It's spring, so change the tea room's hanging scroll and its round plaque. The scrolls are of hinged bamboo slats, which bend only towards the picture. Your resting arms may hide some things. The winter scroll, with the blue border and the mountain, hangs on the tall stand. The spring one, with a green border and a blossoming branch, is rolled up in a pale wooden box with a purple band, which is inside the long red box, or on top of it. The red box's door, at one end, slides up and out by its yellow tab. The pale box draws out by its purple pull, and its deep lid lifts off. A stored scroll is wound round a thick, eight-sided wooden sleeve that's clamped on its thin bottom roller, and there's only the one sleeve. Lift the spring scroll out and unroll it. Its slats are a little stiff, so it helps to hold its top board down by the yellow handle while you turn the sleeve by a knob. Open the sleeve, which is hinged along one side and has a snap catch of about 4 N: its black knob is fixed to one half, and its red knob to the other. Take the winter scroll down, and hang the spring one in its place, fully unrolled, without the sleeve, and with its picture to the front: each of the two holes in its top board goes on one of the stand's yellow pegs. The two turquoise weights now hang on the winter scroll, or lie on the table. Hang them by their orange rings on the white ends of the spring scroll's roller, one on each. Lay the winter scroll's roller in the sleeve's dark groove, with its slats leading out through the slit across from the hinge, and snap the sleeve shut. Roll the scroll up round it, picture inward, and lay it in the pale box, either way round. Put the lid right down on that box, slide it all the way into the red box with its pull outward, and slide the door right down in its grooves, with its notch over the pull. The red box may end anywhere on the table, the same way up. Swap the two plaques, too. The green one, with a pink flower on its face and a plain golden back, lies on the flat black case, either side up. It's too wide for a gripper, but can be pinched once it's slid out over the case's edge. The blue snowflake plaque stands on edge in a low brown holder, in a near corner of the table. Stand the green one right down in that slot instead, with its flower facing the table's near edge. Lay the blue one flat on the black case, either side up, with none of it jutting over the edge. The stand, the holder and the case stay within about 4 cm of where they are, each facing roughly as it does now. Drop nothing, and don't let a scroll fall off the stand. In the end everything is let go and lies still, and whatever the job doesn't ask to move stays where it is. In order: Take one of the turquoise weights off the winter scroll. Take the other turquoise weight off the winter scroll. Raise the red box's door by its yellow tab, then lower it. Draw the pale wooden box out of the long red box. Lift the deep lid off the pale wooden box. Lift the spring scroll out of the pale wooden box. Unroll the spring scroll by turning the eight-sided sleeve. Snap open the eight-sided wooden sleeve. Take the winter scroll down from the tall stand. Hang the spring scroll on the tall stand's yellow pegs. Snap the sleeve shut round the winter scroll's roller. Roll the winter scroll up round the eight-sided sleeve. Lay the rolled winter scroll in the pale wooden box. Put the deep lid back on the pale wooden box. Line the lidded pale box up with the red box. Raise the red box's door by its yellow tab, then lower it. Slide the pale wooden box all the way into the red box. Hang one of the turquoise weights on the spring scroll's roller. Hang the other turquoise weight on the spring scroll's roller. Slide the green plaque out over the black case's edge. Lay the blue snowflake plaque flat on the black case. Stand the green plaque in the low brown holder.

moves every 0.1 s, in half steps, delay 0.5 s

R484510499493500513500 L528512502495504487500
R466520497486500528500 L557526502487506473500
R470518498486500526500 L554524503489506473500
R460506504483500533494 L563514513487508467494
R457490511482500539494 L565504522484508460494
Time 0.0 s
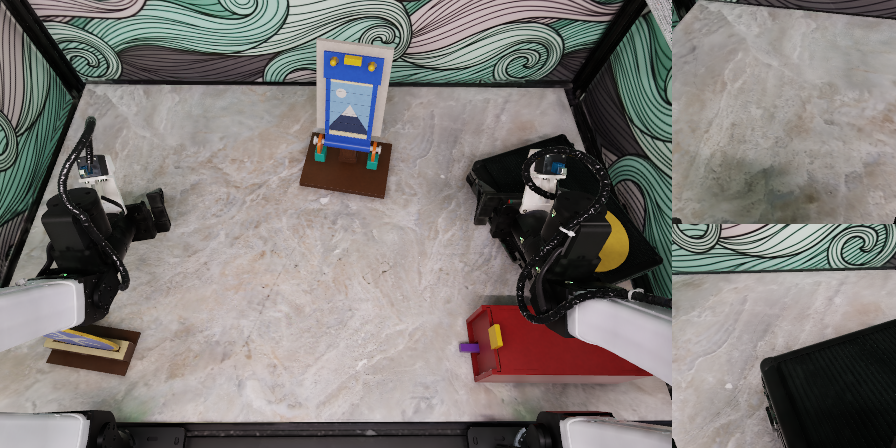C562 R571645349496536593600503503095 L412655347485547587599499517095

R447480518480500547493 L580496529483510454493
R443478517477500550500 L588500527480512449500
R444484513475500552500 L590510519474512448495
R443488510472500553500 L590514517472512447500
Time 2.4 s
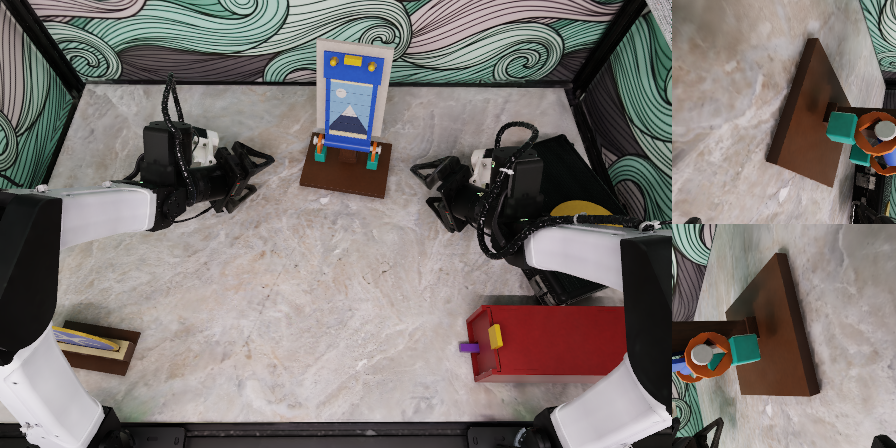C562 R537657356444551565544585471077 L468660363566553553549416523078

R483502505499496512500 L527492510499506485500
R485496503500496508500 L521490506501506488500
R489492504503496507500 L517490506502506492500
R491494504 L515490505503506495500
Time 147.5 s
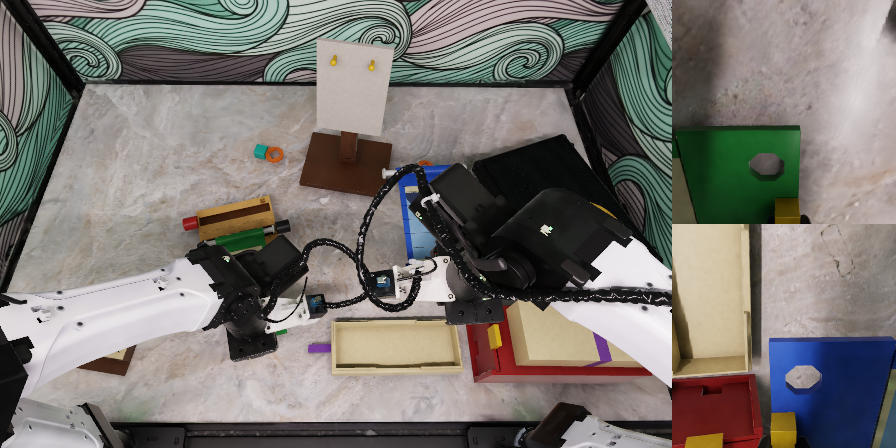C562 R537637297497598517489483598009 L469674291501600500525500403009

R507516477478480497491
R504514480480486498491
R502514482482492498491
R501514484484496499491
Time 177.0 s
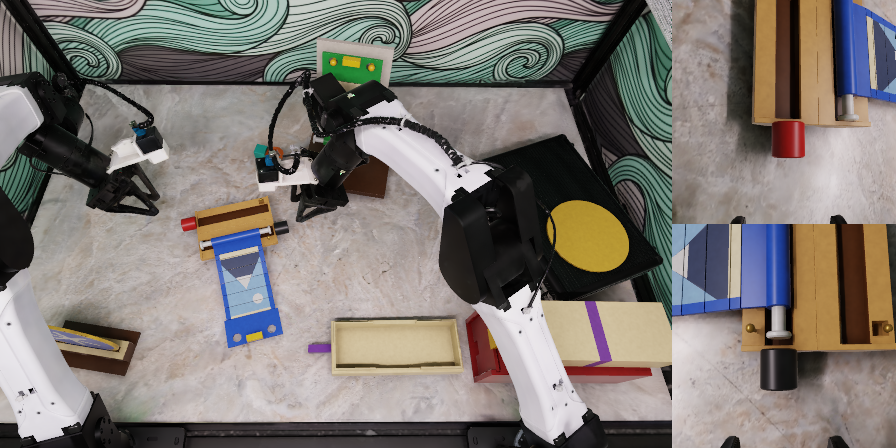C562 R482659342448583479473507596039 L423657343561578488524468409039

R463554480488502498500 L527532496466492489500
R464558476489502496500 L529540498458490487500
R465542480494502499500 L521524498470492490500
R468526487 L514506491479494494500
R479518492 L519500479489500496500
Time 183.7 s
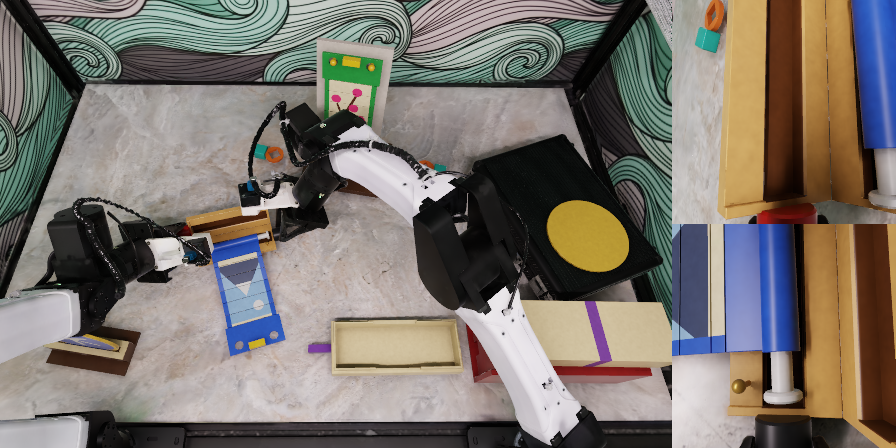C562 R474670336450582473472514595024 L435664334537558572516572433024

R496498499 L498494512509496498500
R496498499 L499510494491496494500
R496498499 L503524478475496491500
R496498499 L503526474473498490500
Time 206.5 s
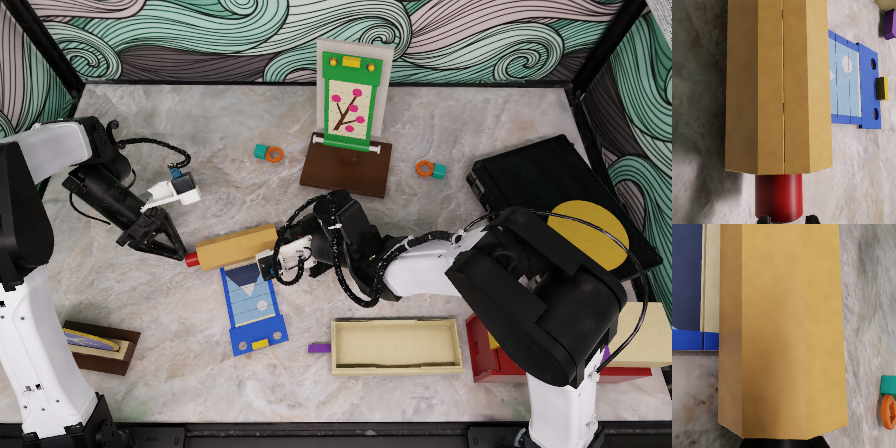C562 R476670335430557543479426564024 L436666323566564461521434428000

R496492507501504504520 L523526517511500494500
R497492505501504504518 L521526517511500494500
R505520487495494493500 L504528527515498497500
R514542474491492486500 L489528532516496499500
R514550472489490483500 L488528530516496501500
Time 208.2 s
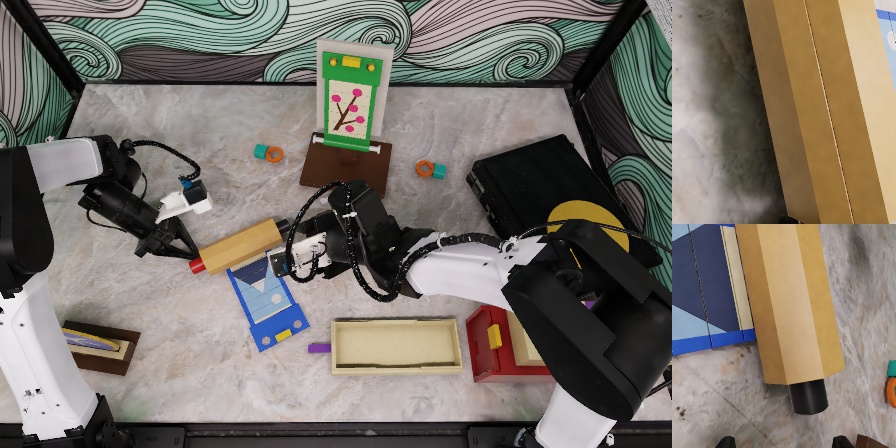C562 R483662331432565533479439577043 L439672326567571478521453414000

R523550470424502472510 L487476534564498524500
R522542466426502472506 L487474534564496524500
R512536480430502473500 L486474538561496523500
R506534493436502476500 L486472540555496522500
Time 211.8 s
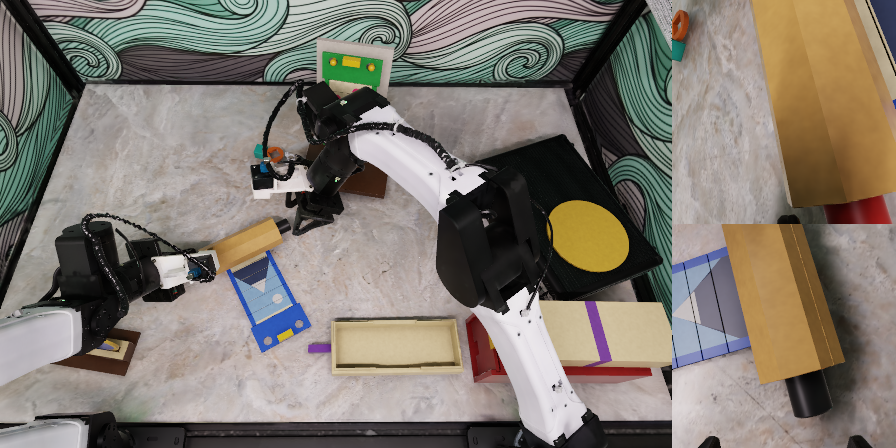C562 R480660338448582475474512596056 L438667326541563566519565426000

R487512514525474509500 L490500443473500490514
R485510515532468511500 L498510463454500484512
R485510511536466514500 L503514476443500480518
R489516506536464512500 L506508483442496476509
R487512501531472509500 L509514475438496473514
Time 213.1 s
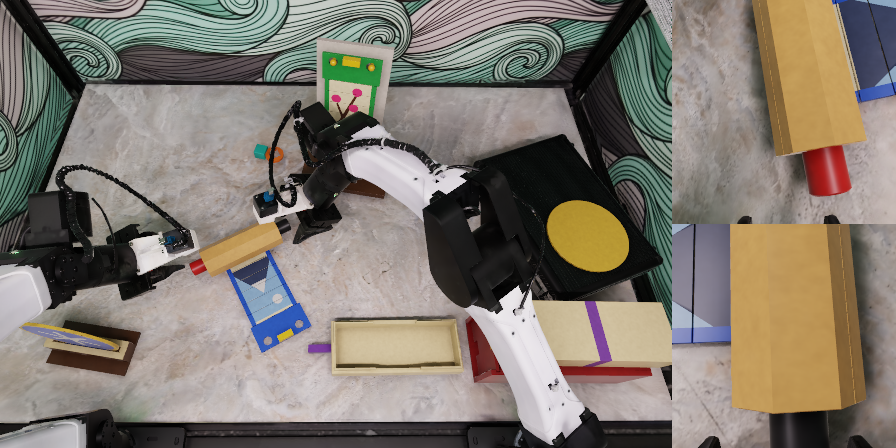C562 R477672339447582478453493588056 L435662321548579540533525409038

R495486503508496500460 L513496468435490468500
R495486503508498500462 L513494468435490468500
R496486501506498499476 L513492468435490468500
R496486501506498499476 L509494475436488466500
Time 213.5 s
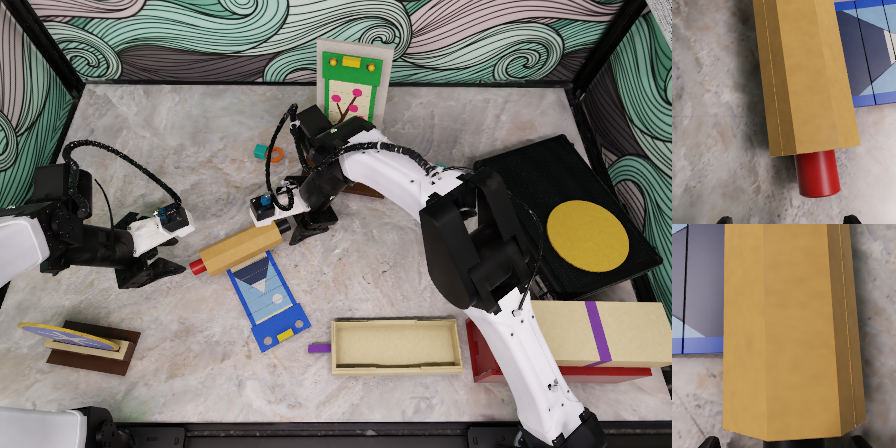C562 R476672339446581478452491587056 L435663322554581521539498408055

R498486502506498499476 L507498485434488466500
R486476519519498506490 L508496483448490473500
R477468532528498512490 L511490476463494480500
R476468536527500516490 L513484468475496484500
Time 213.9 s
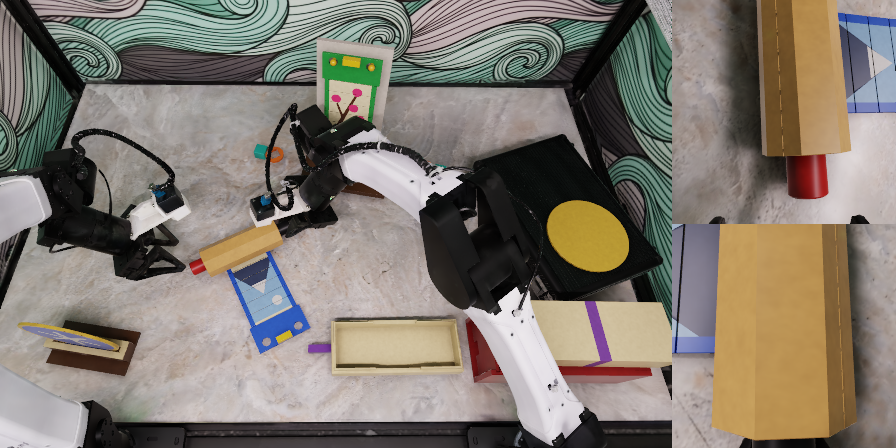C562 R476672339446582479452491587024 L435663322562578503541471414057

R483470531532502521490 L511484476482496486500
R489470524537504528490 L510486482486496487500
R492468521544504532490 L510486484486496489500
R488464526550502535490 L507490485488498489500
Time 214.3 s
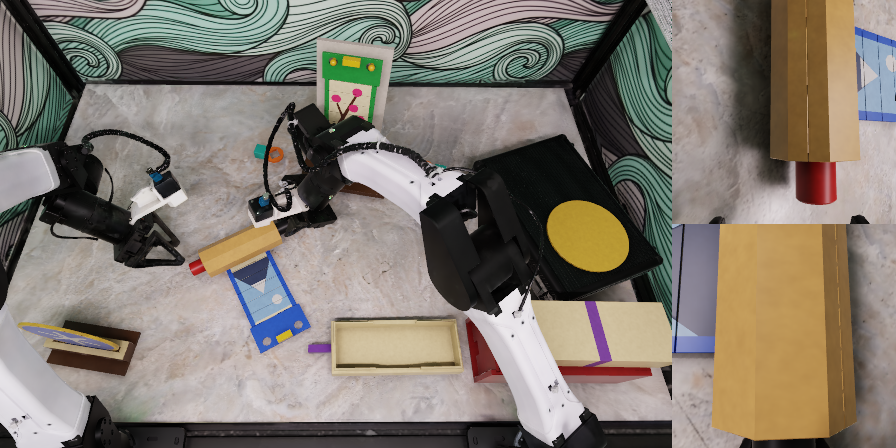C562 R475671339447583482450487586024 L434665324568573491541452423057

R484462529551502537490 L504494489491498492500
R481460531553502540490 L502500492493500494500
R482460529555500540490 L501500494
R482458529557500541490
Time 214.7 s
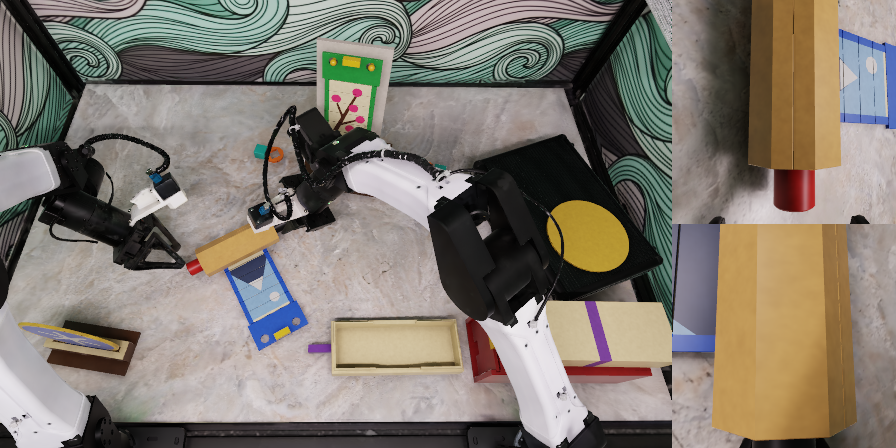C562 R475670340441581495451470582024 L435663322571570488540447426057

R484462525553500538490
R487464524548502535490
R487464524539502529490
R490470520532502523490
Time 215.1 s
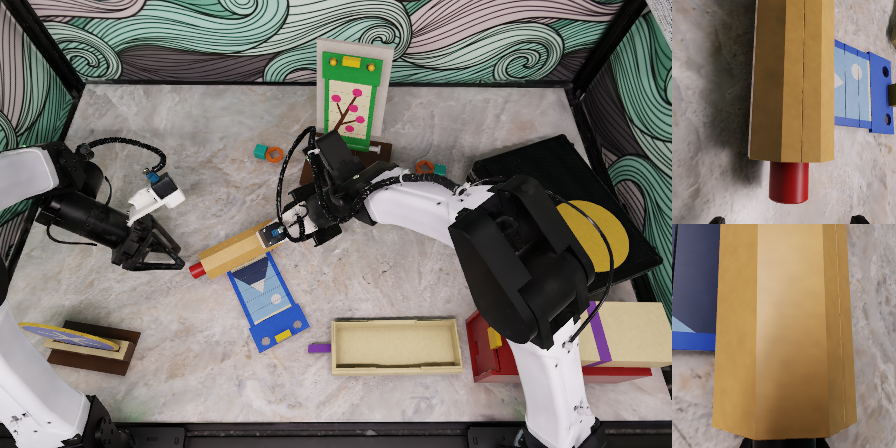C562 R476670338432573510456449574024 L436663320573567486540441429057

R492474517525502519490
R497480514521502517490
R499484512518502514490
R499484512514502513490
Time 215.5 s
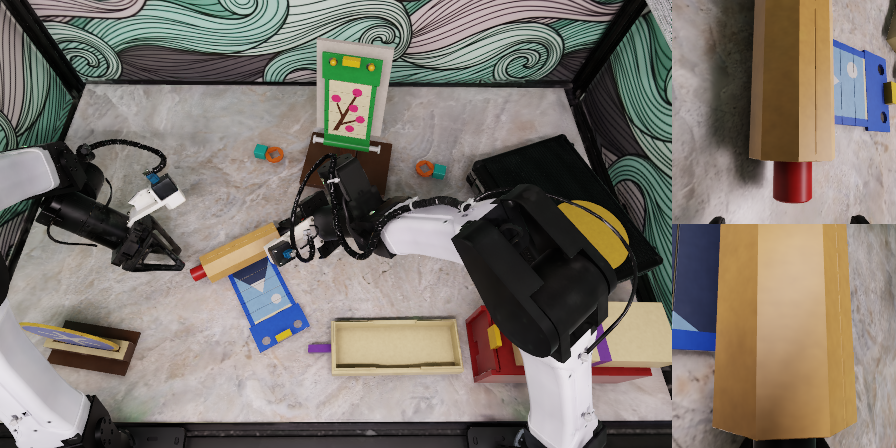C562 R476670338425562520462433563024 L436662320573566485539441429057

R499484514512502511490
R499484514508502510490
R499486514509502508490
R499486514507502508490
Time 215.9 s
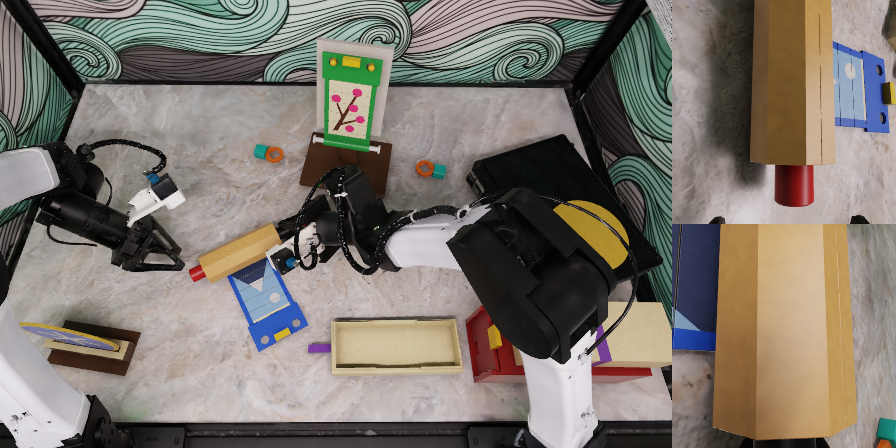C562 R476670338421556526466425556024 L436662320573566485539442429057

R499486514507502508490
R499486514505502507490
R498488510505502507490
R496488507503500507490
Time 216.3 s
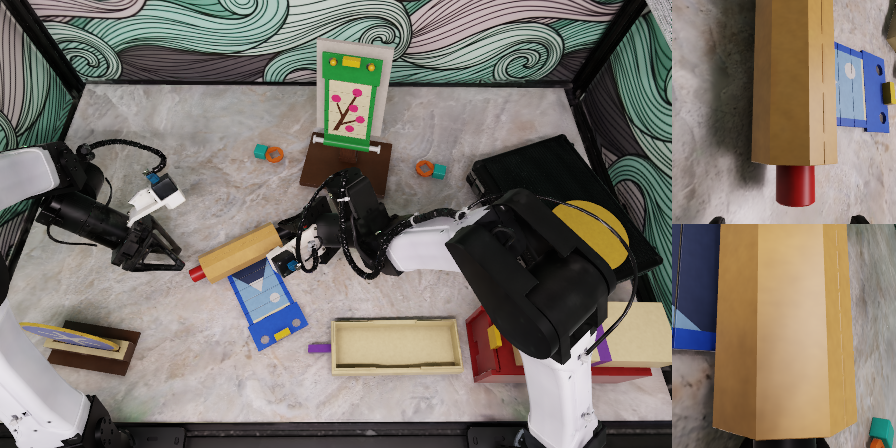C562 R475670338421555527466424555024 L436662320573566485539442429057

R495490503501500506490
R496492501
R496496501
R498498500
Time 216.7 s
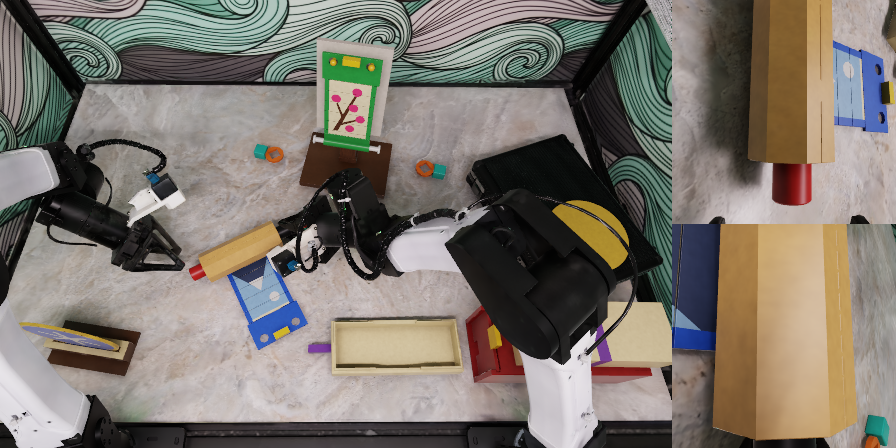C562 R476670339421553529467422553024 L436662320573566485539442429057

hold
hold
hold
hold
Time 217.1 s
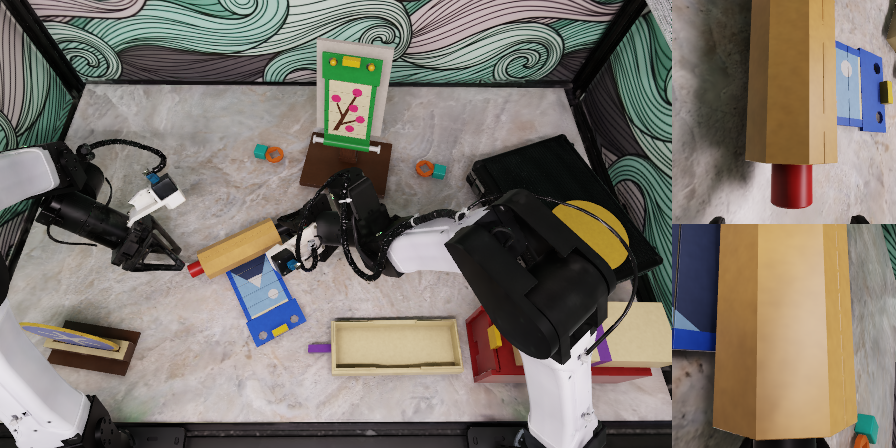C562 R475668339420551530469420552024 L436662320573566485539442429057

hold
hold
hold
hold
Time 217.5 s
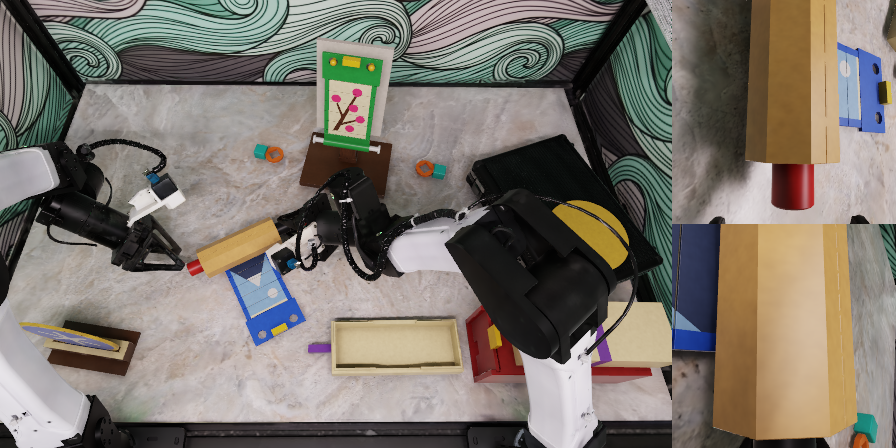C562 R475668340419551530469421553024 L436662320573566486539442429057

hold
hold
L511508496
L518514492
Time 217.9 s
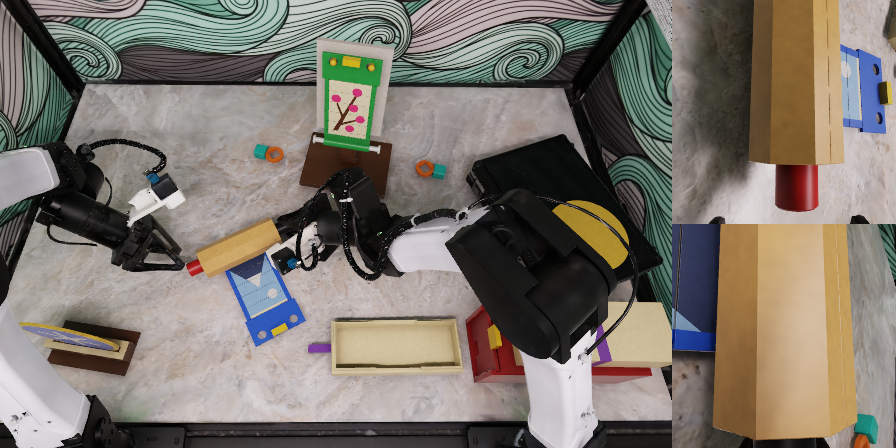C562 R475668339419551529469421553024 L436663320573566486539442429057

L519516488
L524516485
L522512490
L522510492
L518504493
L517504495
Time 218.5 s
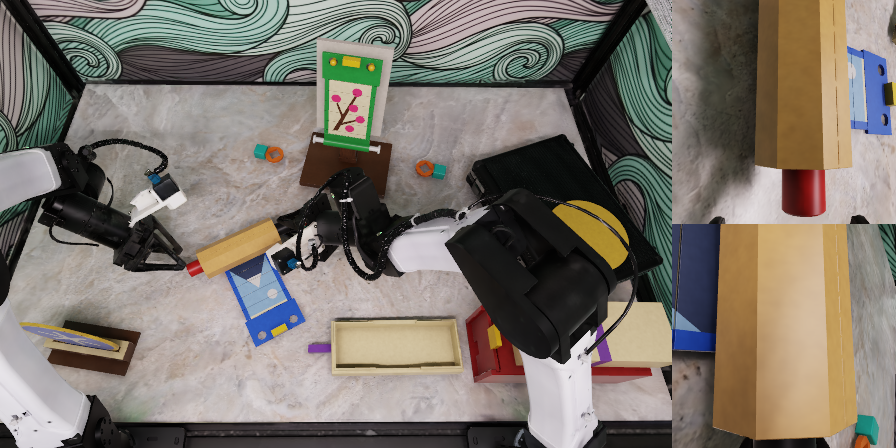C562 R475668339419551529469421553024 L436664320573567486539442428057

L517504495
L520506494
L518502493
L513496497503496495500
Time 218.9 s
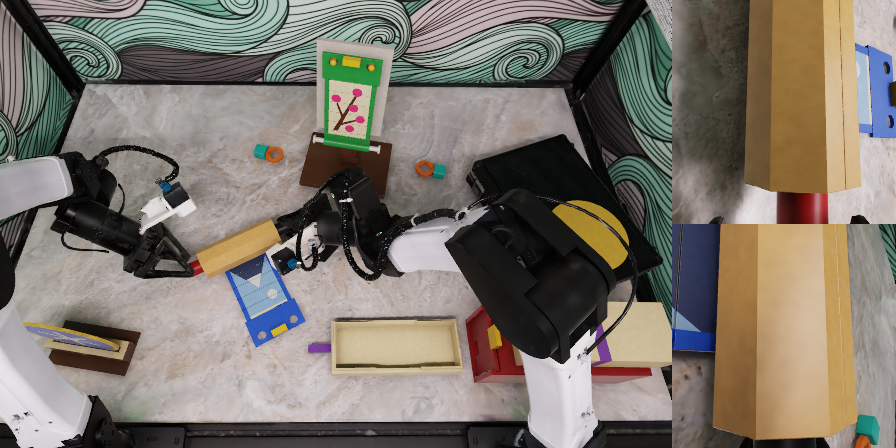C562 R475668339419551529469421553024 L439667319572567485539442428057

L511494498503496495500
L511492496501496494500
L511488498501498494500
L511488498501498494460
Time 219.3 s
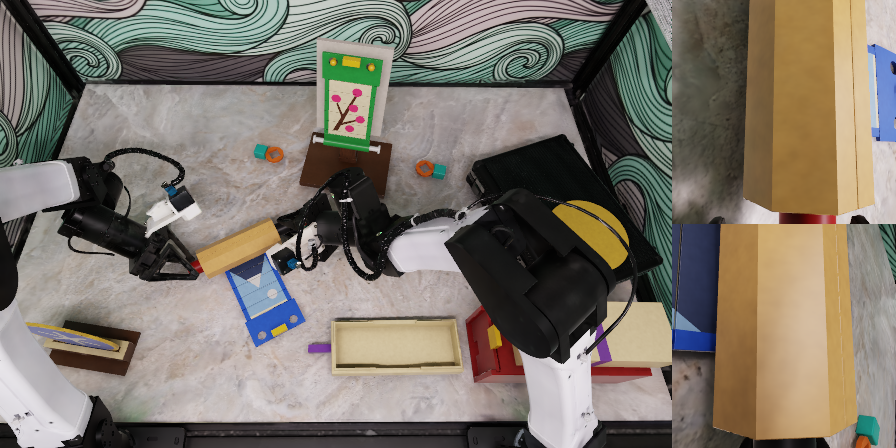C562 R475668339419551529469421553024 L440669318572568485539442428057

L509488498501498496460
L507490497501498496461
L502496500502500498476
L502496502502500498476
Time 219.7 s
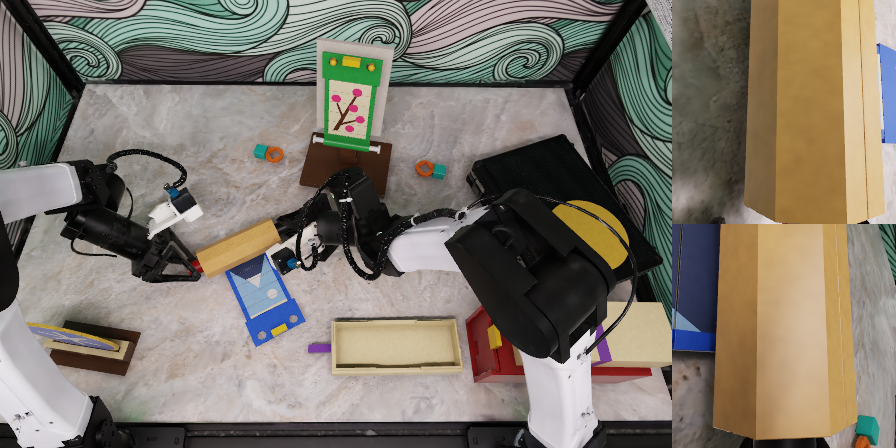C562 R475668339419551529469421553024 L441670318572568485540443428057

L502496502502500498476
L502496502
hold
hold
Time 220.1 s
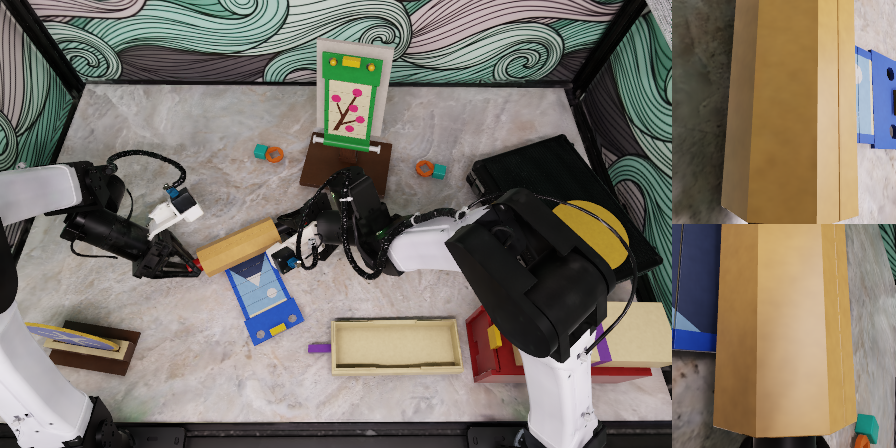C562 R475668340419551529469421553024 L442669318573567486539442429024

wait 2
R500502498500500500520
R502502498500500500520
R502502498500500500518
R504506499
R505510497
R505508497
R530508482489502492500 L498502508509500504490
R556504467481502486500 L497504516518500510490
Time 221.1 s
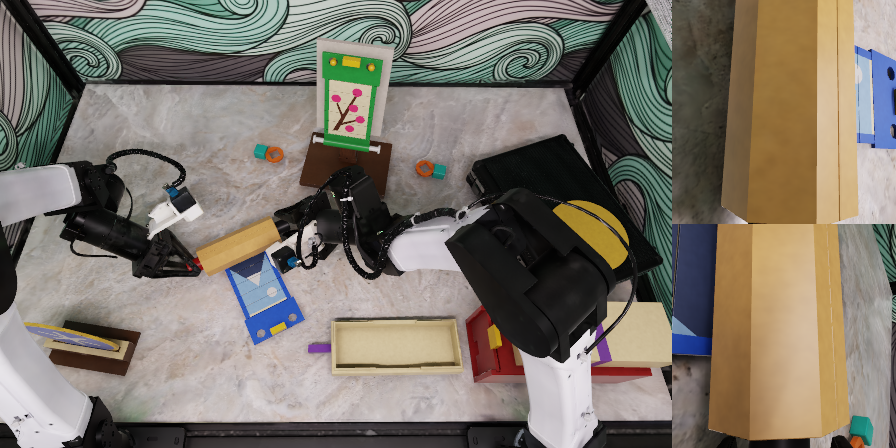C562 R474667340418549529470420552043 L441669318573567487540443428024

R576502451473500482500 L493506525526500514490
R569488465466500478500 L493506525534498522490
R556490477458498475500 L488506526539496527490
R536500485453496470500 L487506522544496532490
R525498489449496469500 L484506527546496534490
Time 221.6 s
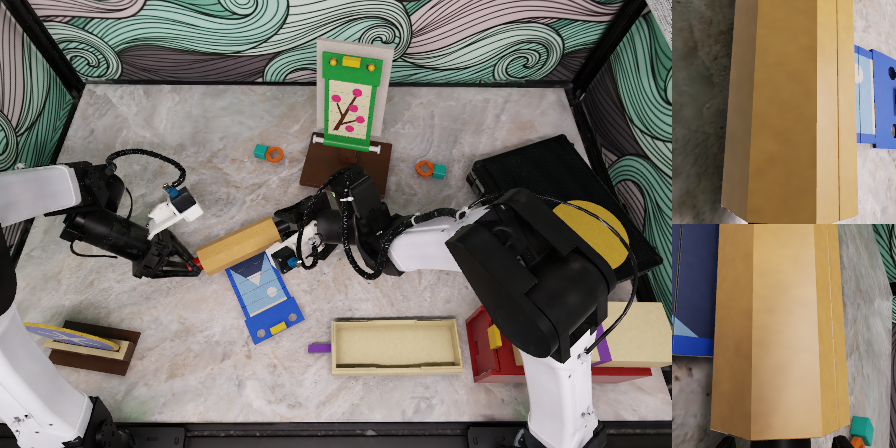C562 R477668338419552528469422555043 L442669318573568489540445427024

R516504481447494469506 L481508531548494537490
R516522473442494465506 L480508535549494537490
R518544461436494462511 L478506538551492537490
R520548455433496459508 L477502542553490538490
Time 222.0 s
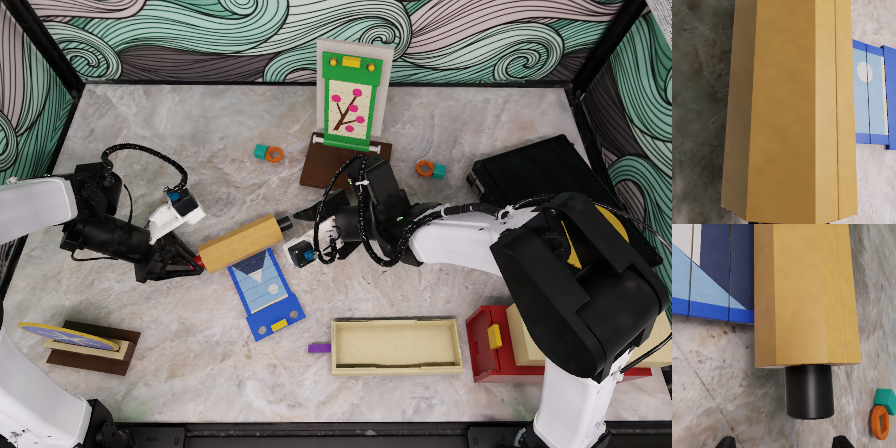C562 R484663338425562521464434566043 L443667319568574501543462418024

R511538468438496463506 L476500546550490535490
R503528478445496468500 L475498550544488532490
R500524482451498471500 L475496552539488527490
R505526475456498476500 L475494552536486524490
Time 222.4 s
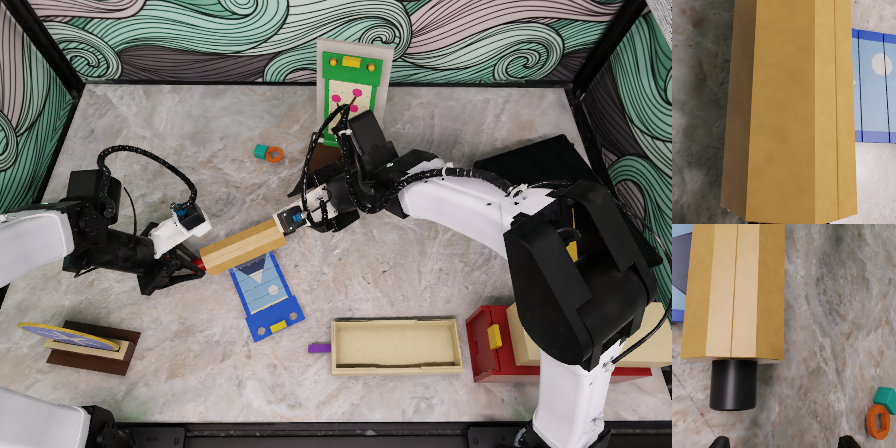C562 R482657341431572508458451576052 L443667317558580516545486412024

R516528464463498480500 L475488552542486525490
R521528457469498483500 L475484552551486529490
R521526459476498487500 L477482550559486533490
R515522468481498492500 L477478550562484534490
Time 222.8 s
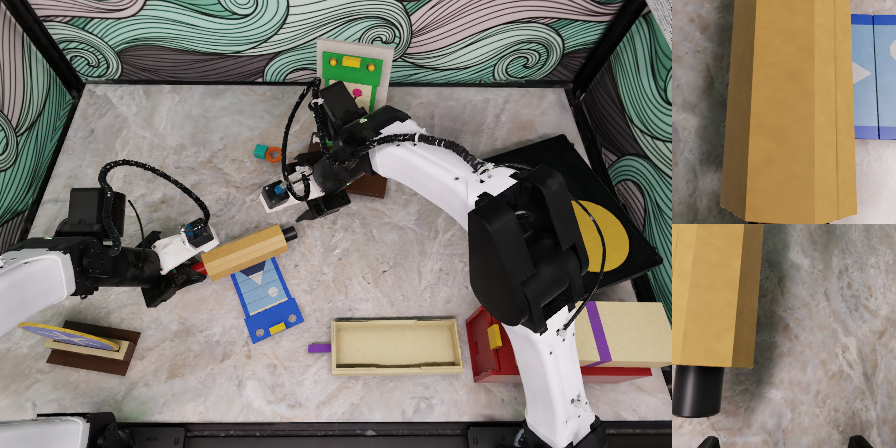C562 R479658345439579496453468583057 L444667317550581529544505410024

R511522476485498493500 L477478550559484531490
R511520478485498495500 L477476550557482528490
R508518481487498495500 L478478548548480522490
R505512487493498496500 L474480544539480518490
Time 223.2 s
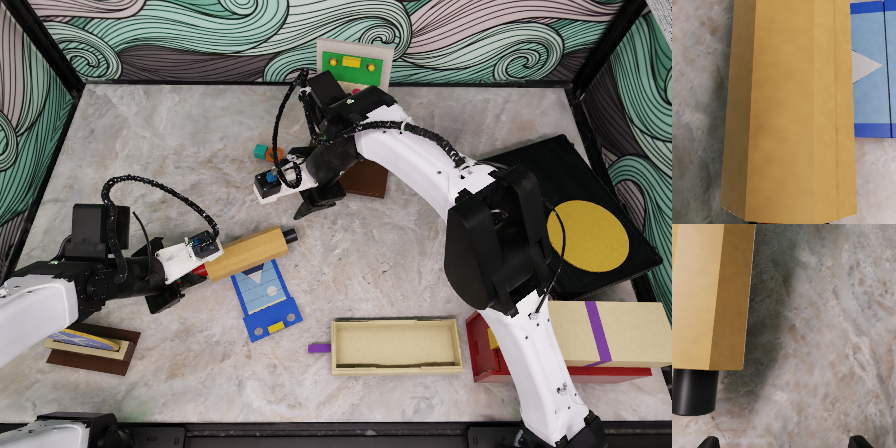C562 R479658345444582488452480585057 L443668316544581540542521412024

R501504494 L473484539532478515490
L472486537526478512490
R498496502 L472486537522478511490
R498496502 L470484537518478510490
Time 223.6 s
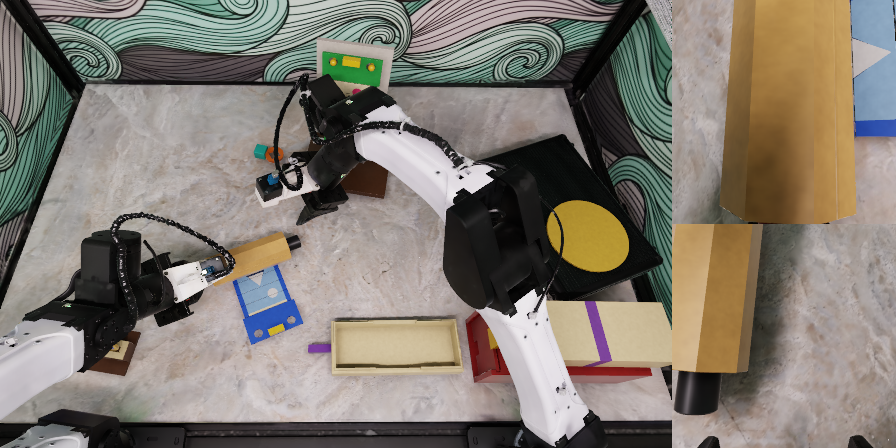C562 R480661342446582482451487586057 L445669315536574557536545419024

R498496502 L470484535516478510490
L470484535515478507490
L470484535515478507490
L473484533515480507490
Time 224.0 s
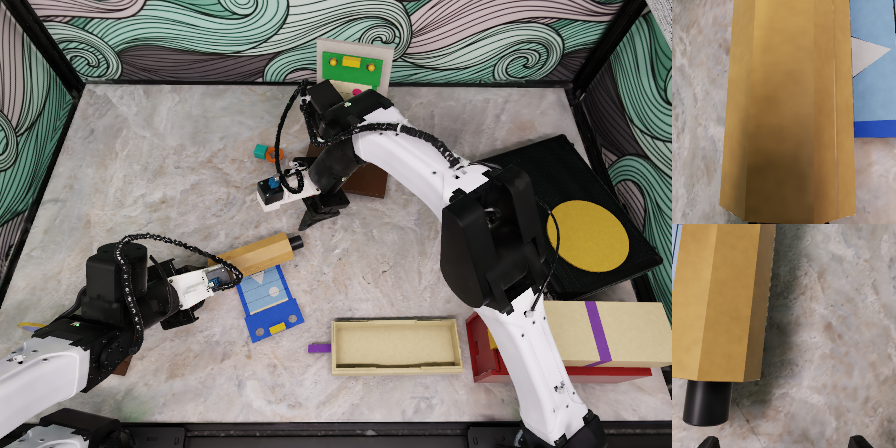C562 R481661341447583480451489586057 L445669316534570562535552422024

L475486530513482507490
L483488525511488504490
L490488518508492502490
L496490511506496501490
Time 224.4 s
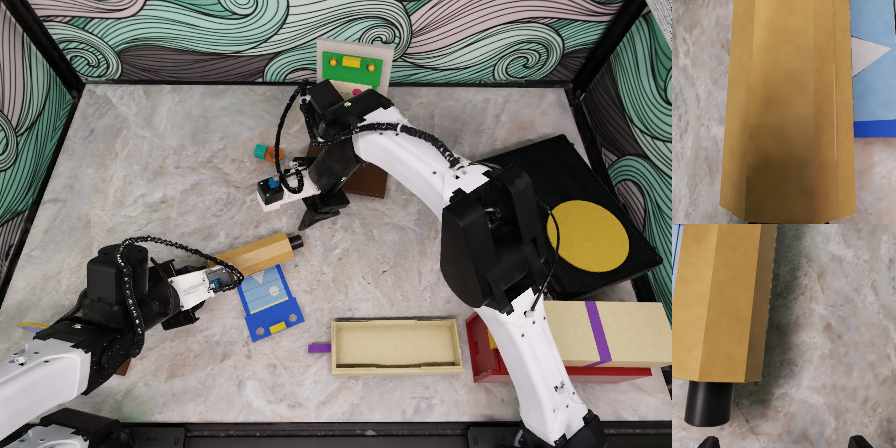C562 R481661341447583480451489586057 L445669316533570564536553423024

L500490508
L503490507
L505492505
L505492503
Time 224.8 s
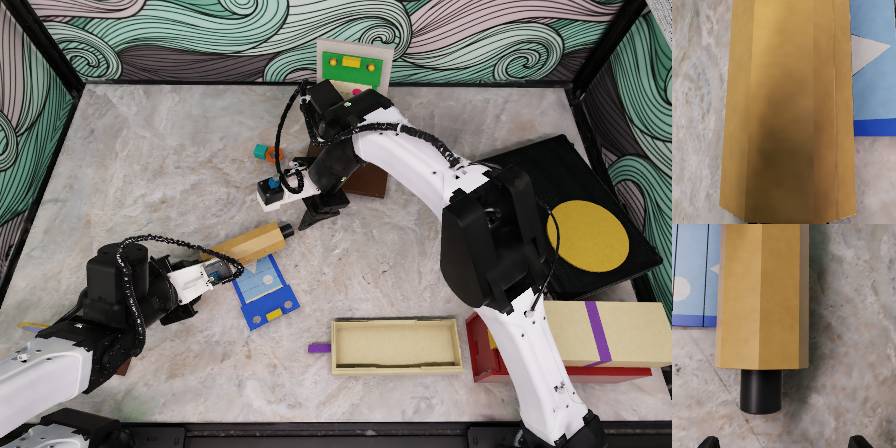C562 R481661341447583480451489586057 L442669319525569568539558428024

L505492503
L505492503
L505494503
L505492503
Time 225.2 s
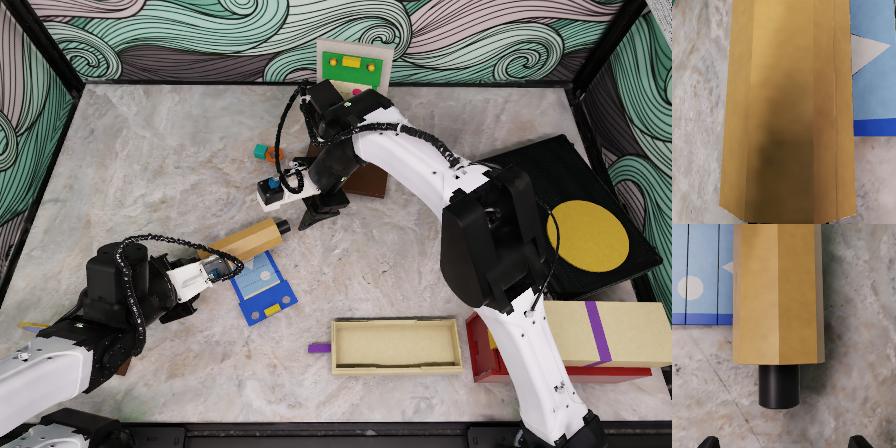C562 R481661341447583481450488586057 L441668320524568570540559429024

L505494503
L505494503
L505494503
L505494503
L504496503
L504496503
L502496502
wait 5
R491520494
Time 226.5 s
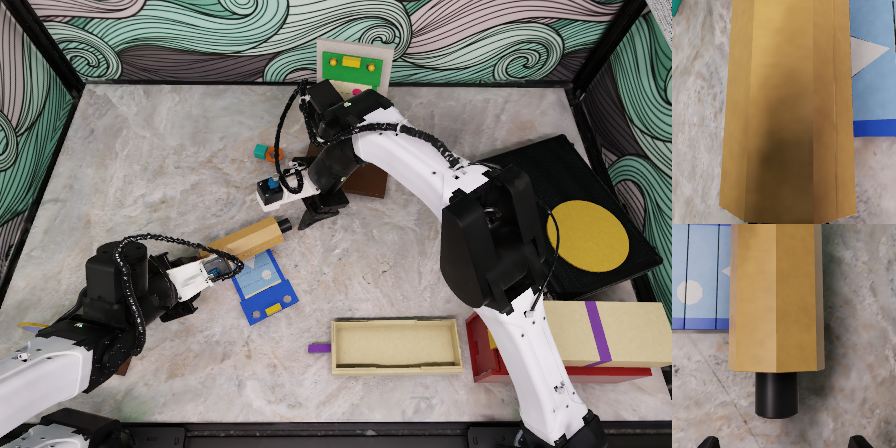C562 R481661341447583481450488586057 L441668320525567570540559429024

R480544488500502498500
R477554485
R477556485
R487540495
R500536502499506496500
R510536500495506493500
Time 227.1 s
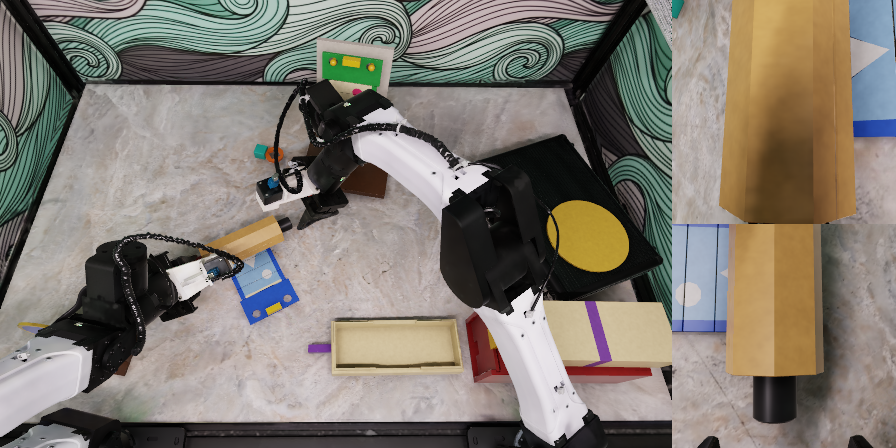C562 R479662341446582481450487586057 L442667320525567570540559430024

R513534499495504493500
R513532497493504492460
R513530497493504492460
R511528496493504492461
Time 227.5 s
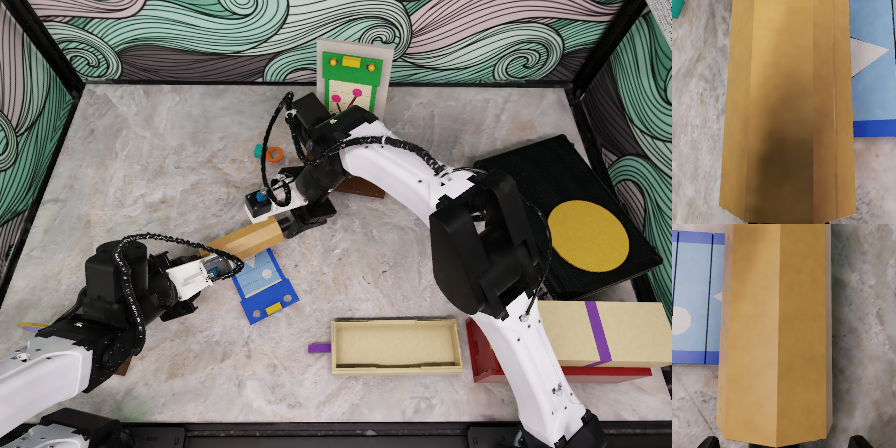C562 R475665339445582482449484585057 L442667320525567570540559430024

R508526500495504495476 L500504498
R508524502497504495476
R506522501497504495476
R506520501499502496490 L502500500502502498520
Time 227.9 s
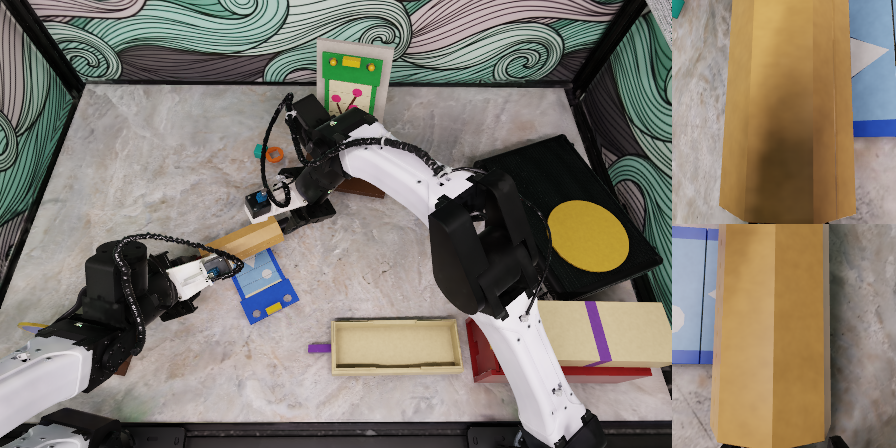C562 R475666339446582482449486585024 L441667320525567570540559430024

R504516501 L502498502502502498520
R504512501 L502498502502502498518
R502508498 L498512491
R504506499 L496516489493500503500
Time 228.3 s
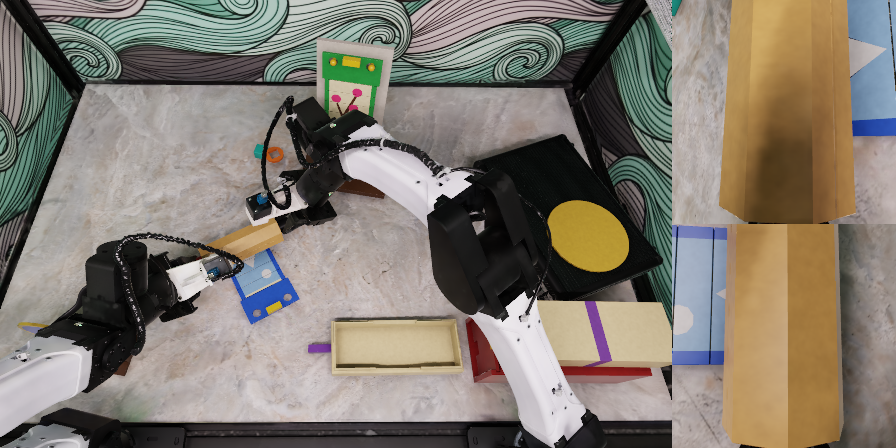C562 R475667338446582481450487585024 L441668320524568569540558429024

R504506499 L496516489493500503500
R491500512509500504490 L495510458482500496500
R480494528520498510490 L490504429471500490500
R478492536524500511490 L489504418468500487500
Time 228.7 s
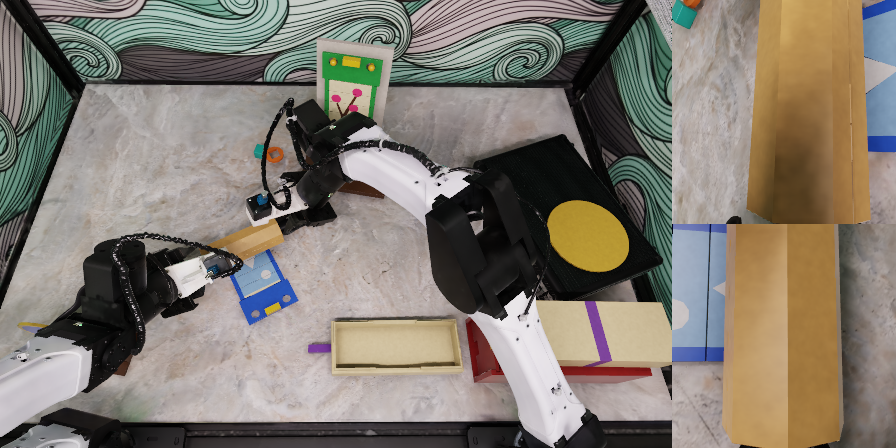C562 R476668338446582481451487586024 L442666322526565572540561431043

R480488537539500518490 L484506431452498484500
R480484535550500525490 L483510443439500481500
R480480535559500529490 L483504464436500476500
R478476538563500530490 L487510467434504474500
R475470540565502530490 L492522460432508472500
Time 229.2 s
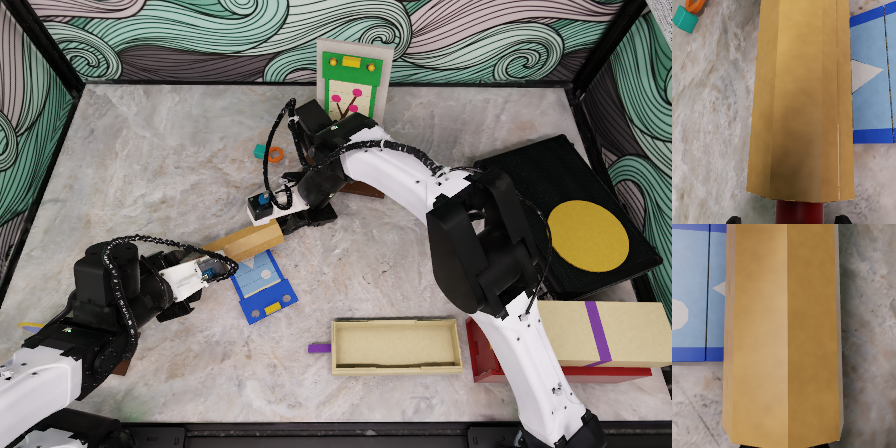C562 R476668338445581481451487586024 L442661317529564571541559430043

R475466542567502530490 L496520460434508472500
R475464540569504531490 L502516462437508470500
R480462537569504531490 L505514464439508469500
R483468533566506526490 L507514467439508469507
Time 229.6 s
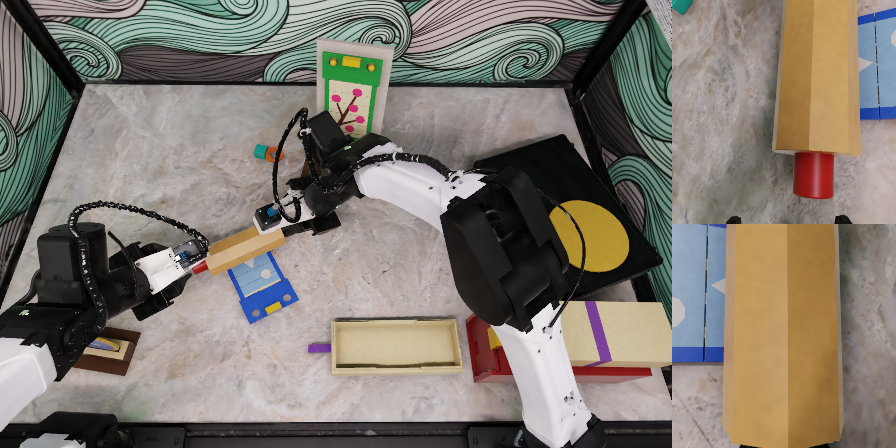C562 R476669338437577492453471583024 L438658317534573559548541422043

R488472530563506523490 L511512468440506467507
R493482523554506517490 L515510466440506467508
R499490516543506511490 L518508465438504466505
R500490518532506505490 L516506461450504473500
